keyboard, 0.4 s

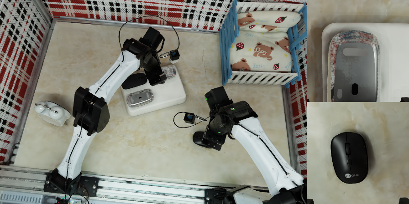R 227 810 174, 0 100 1, 35 -1 94, 81. L 37 841 438, 39 91 11, 30 -1 -95, 86. Camera 919, 1 94 34, 100 -2 0

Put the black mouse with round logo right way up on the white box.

R> s1 x1 L> a75 r30 s36 k7 q25 j1
